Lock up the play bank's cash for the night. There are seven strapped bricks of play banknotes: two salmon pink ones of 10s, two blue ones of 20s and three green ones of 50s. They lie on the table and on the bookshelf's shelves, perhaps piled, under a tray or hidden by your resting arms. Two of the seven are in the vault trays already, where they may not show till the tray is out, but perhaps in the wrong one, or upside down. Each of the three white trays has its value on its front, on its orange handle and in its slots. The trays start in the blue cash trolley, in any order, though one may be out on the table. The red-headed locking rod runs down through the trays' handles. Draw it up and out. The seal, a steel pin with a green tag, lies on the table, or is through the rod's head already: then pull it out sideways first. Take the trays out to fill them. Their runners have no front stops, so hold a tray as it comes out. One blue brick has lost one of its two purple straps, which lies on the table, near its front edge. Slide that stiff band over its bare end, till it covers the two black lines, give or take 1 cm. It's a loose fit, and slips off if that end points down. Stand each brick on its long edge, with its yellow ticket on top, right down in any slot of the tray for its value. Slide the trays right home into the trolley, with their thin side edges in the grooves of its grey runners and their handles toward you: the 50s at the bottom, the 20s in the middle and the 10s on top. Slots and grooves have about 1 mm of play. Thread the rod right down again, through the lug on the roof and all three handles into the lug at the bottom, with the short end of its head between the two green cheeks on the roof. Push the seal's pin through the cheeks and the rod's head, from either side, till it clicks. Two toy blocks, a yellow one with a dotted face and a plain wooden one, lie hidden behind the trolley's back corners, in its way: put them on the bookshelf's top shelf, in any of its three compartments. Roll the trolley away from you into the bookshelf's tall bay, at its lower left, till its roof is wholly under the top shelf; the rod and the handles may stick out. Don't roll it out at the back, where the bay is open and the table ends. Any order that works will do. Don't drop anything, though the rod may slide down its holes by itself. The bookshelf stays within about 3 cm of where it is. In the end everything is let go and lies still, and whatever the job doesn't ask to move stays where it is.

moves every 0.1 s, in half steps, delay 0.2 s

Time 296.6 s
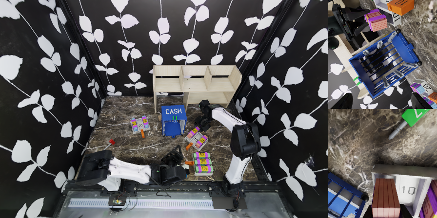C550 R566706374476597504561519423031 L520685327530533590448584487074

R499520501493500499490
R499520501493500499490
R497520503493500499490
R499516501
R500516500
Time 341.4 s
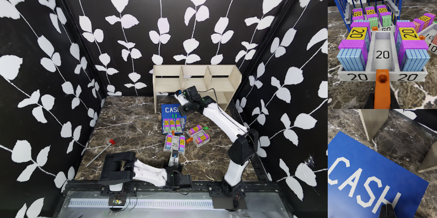C550 R530666391468582547584502554002 L520701324514545588599502483016

R507510495 L502478507508498497490
R507510495 L500490503504498498490
R507510495 L500498500500500500490
R507510495
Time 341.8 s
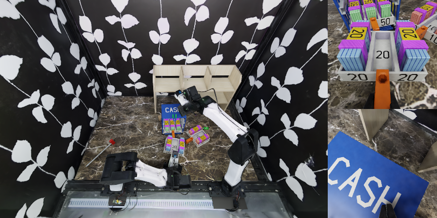C550 R530666391468582547584502554002 L520705323514550586598503482016

R507510495 L499496501
R507510495 L499492504
R507510495 L499492504
R507510495 L497490506506498500490
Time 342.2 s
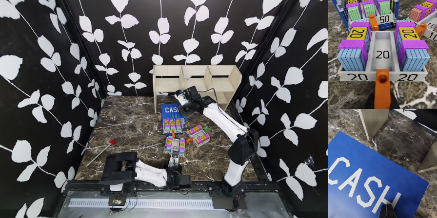C550 R530666391468582547584502554002 L520705323515551585598503481016

R507510495 L499490504506498500490
R507510495 L499490504506498500490
R507510495 L499490504506498500490
R507510495 L499490504506498500490
R507510495 L499492504506498500490
R507510495 L499492504
R507510495 L499492504
R507510495 L500494503
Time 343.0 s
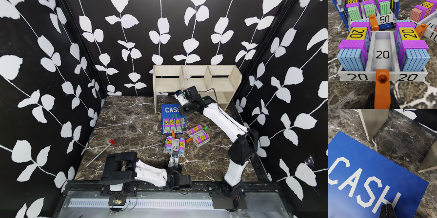C550 R530666391468582547584502554002 L520705323514551585598503481016

R507510495
R507510495
R507510495
R506510497
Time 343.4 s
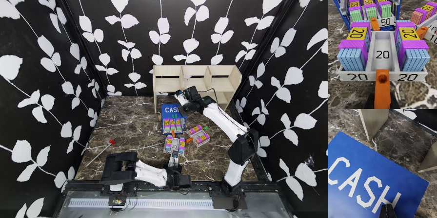C550 R530666391468582547584502554002 L520705323514549586598504482016

R507510495
R507510495 L501492493501500499490
R507510495 L499486486
R506510497 L499474486508500494490
R507510495 L499464489512502487490
R507510495 L497458492515502484490
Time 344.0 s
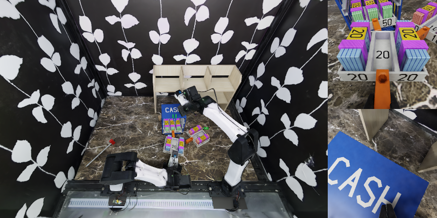C550 R530666391468582547584502554002 L519704323513549586598505483016

R507510495 L494452495515502481490
R507510495 L491452498513504482490
R507510495 L494458497511504485490
R507510495 L497466506508504491490
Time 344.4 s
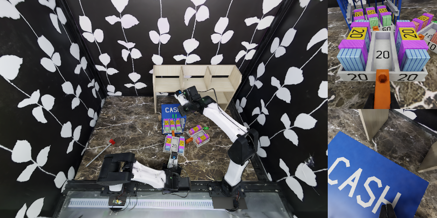C550 R530666391468582547584502554002 L519700322516543589598501482016

R507510495 L502474513507502493490
R507510495 L502482518504500496490
R506510497 L503486524501498496490
R506510497 L501488528501494496490
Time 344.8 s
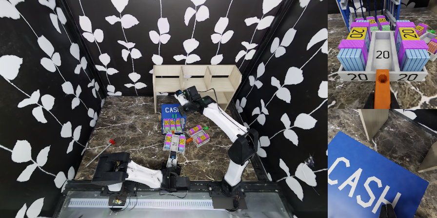C550 R530666391468582547584502554002 L519696323518539590598498481016

R507510495 L504490525500494494490
R507510495 L508490518500496494490
R507510495 L513492515500498494490
R507510495 L518494513500498494490
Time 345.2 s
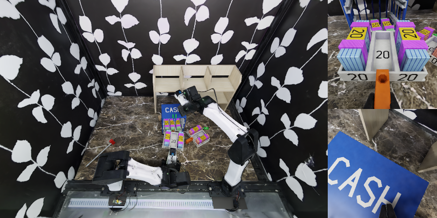C550 R530666391468582547584502554002 L518696327514538591599499485016

R507510495 L518496516498496496490
R507510495 L518496516498496496490
R507510495 L515496511
R507510495 L510498504
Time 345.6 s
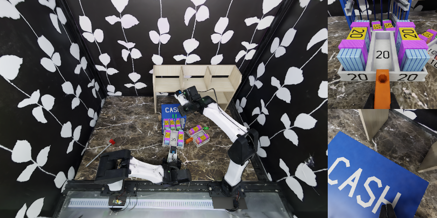C550 R530666391468582547584502554002 L518695330512538592599499487016

R507510495 L508498500
R507510495 L507498498
R506510497 L507498498
R507510495 L507498498
R507510495 L507498498
R507510495 L507498498
R507510495 L504500498
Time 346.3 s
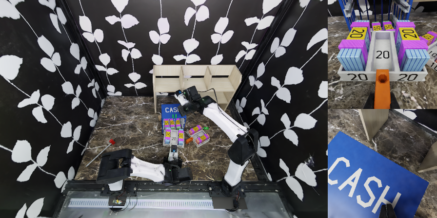C550 R530666391468582547584502554002 L519695331511538592599498489016

R506510497 L504502498
R506510497 L504502498
R507510495
R507510495
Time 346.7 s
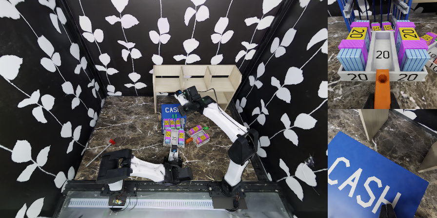C550 R530666391468582547584502554002 L520694331512537592599498488016

R506510497
R507510495
R507510495
R506510497
R506510497 L503504506499498499490
R507510495 L505504512500496500490
R507510495 L507504519500494500490
R507510495 L504504525500492500490
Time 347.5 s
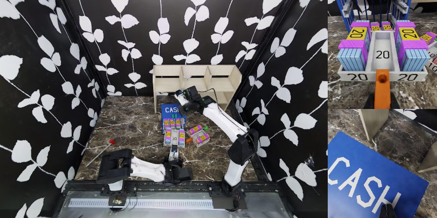C550 R530666391468582547584502554002 L521695331512538592599497488016

R506510497 L501502525500492500490
R506510497 L501500523499492499490
R507510495 L498500520500494500490
R507510495 L494500516500494500490
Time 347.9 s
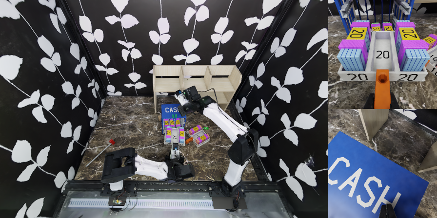C550 R530666391468582547584502554002 L522695334508538592600497492016

R507510495 L485504511
R507510495 L482504508
R507510495 L483506507
R506510497 L485508505500498503490
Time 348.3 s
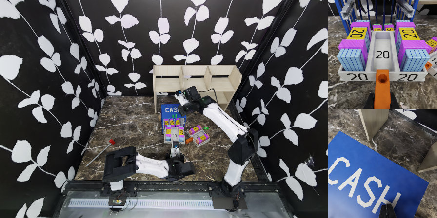C550 R530666391468582547584502554002 L522695336507538592600496494016

R507510495 L483506504
R507510495 L485504505499496501490
R507510495 L485504505
R506510497 L485504505
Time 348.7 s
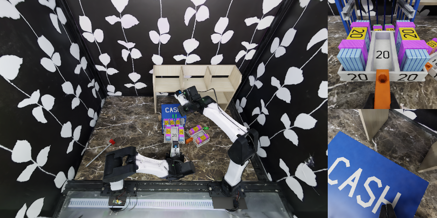C550 R530666391468582547584502554002 L522695337506538592600496495016

R506510497 L486504504
R506510497 L487504502
R507510495 L487502502
R507510495 L487502502
R507510495 L487502502
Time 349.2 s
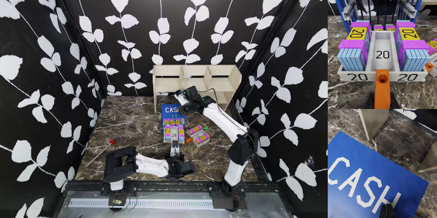C550 R530666391468582547584502554002 L521695337506538592600497495016

R507510495 L492502500
R506510497 L493502499
R506510497 L494500497
R507510495 L496500499
